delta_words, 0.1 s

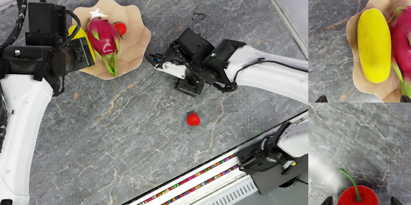R 93 720 209, -21 97 12, 32 -5 94, 59. L -208 608 233, -11 91 39, 96 0 29, 75. Camera 747, 1 98 19, 100 -1 0

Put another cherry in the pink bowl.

R down 9 tipnear 1 open 1 L left 8 up 17 near 67 tipaway 0 open 8
